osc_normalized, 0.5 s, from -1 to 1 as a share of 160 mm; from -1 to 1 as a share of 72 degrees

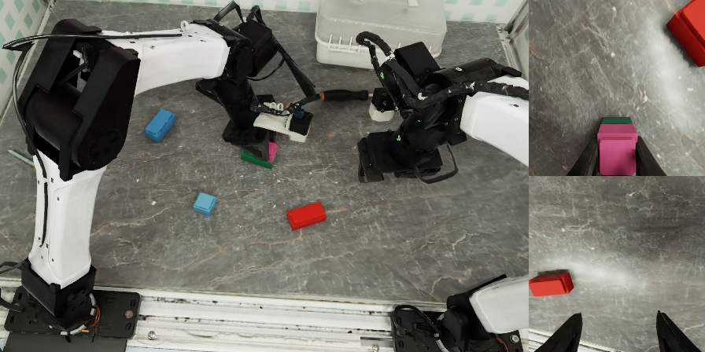R 235 -180 103, 11 10 -99, 23 -97 -8, 67. L 311 18 42, -14 -39 -91, -96 29 2, 30. Camera -130 15 700, 50 0 -87, 6 -100 3

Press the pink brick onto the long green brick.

[0.000, 0.000, 0.000, 0.000, 0.000, 0.000, -0.49, -0.064, 0.095, -0.165, 0.065, 0.026, 0.004, 1.00]
